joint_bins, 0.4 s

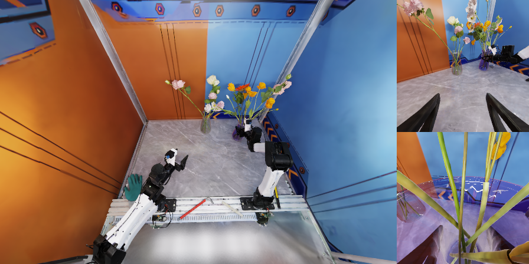R joints -5 113 55 48 -20 -2, 531 -295 142, 95 26 -16, 26 -97 -2, 76. L joints -27 26 16 8 5 0, 236 161 233, 84 -55 -3, -55 -84 0, 79. Camera -133 59 878, 64 -1 -77, -2 -100 -1

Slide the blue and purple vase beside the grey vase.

128 128 129 127 128 127 254 128 128 128 128 128 128 219
